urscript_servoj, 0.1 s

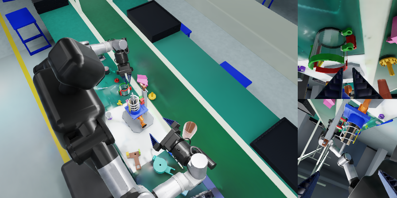R joints -11 -64 1 -87 -137 91 -32, 285 -224 326, 1 94 -34, -87 -16 -47, 103. L joints -44 47 -27 -44 90 87 24, 375 271 85, -12 -51 -85, 97 -24 0, 18. Camera 26 -536 1228, 29 45 -84, 83 -55 0
servoj([-0.1981, -1.1229, 0.0170, -1.5153, -2.3925, 1.5835, -0.5543]) # right
rq_move(1) # right
servoj([-0.7629, 0.8148, -0.4730, -0.7733, 1.5782, 1.5110, 0.4198]) # left
rq_move(210) # left

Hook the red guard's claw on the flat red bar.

servoj([-0.7619, 0.7947, -0.4795, -0.7535, 1.5712, 1.4948, 0.4299]) # left
rq_move(209) # left
